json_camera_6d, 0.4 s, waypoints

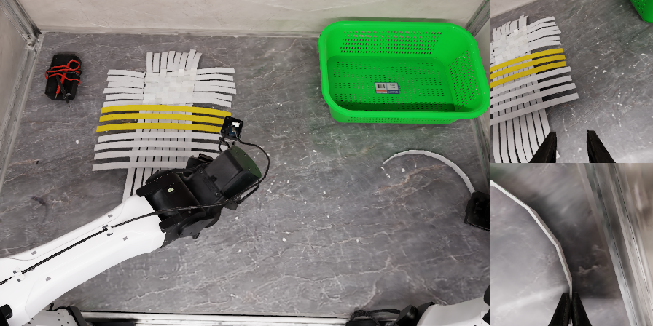R 506 113 874, 10 13 99, 93 33 -14, 1. L -46 10 752, 9 -30 95, 95 33 1, 28. Camera 859, 1 -40 -92
{"right": {"position": [0.506, 0.113, 0.874], "rotation": [0.340, -0.936, 0.087, 0.935, 0.326, -0.141], "gripper": 0.001}, "left": {"position": [-0.046, 0.010, 0.752], "rotation": [0.314, -0.897, -0.310, 0.945, 0.326, 0.014], "gripper": 0.028}}

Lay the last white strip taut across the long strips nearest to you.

{"right": {"position": [0.453, 0.085, 0.832], "rotation": [0.220, -0.975, 0.000, 0.971, 0.219, -0.095], "gripper": 0.000}, "left": {"position": [-0.047, 0.011, 0.779], "rotation": [0.313, -0.897, -0.312, 0.945, 0.326, 0.012], "gripper": 0.028}}
